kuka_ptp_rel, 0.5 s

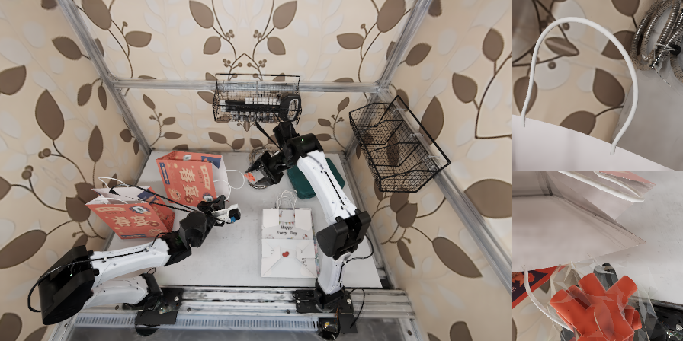R joints 23 107 121 -79 -40 61, 330 -47 307, 4 72 -69, -47 -60 -65, 48. L joints -51 70 29 29 -31 59, 299 70 211, 92 -35 -17, -29 -34 -89, 3. Camera -118 -60 891, 63 0 -77, 1 -100 0

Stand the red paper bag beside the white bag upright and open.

R: PTP_REL {A1 0.32, A2 0.50, A3 0.47, A4 -0.07, A5 -0.10, A6 0.62}
R: GRIP(42.6)
L: PTP_REL {A1 0.01, A2 0.02, A3 0.01, A4 -0.36, A5 0.09, A6 0.08}
L: GRIP(0.0)
